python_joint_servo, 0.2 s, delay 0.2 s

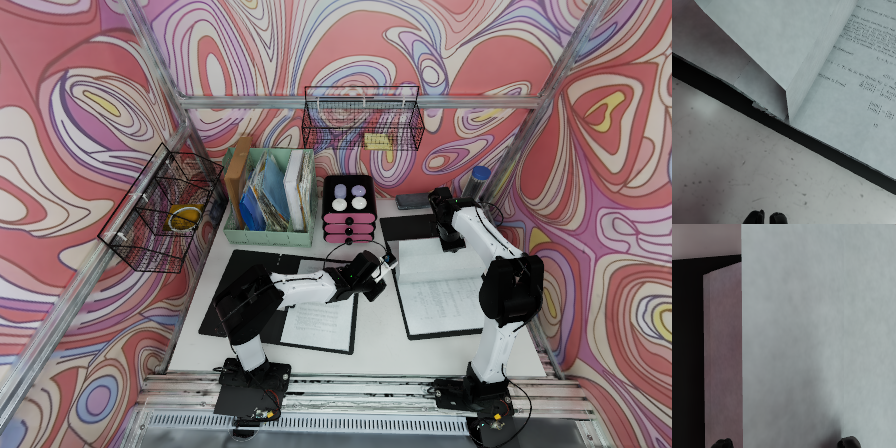R joints 13 113 99 -66 25 93, 420 -280 133, 25 -37 -89, -97 -17 -20, 43. L joints -50 99 56 -1 1 2, 286 -50 83, 44 -57 -69, -79 -61 -1, 2. Camera -143 38 891, 63 8 -77, 9 -100 -2
right.servo_j([0.227, 1.974, 1.734, -1.158, 0.431, 1.627])
right.gripper.move(0.043)
left.servo_j([-0.875, 1.722, 0.972, -0.009, 0.022, 0.026])
left.gripper.move(0.002)

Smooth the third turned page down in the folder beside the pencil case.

right.servo_j([0.235, 2.213, 1.934, -1.051, 0.428, 1.628])
right.gripper.move(0.044)
left.servo_j([-0.880, 1.753, 1.009, -0.015, 0.018, 0.023])
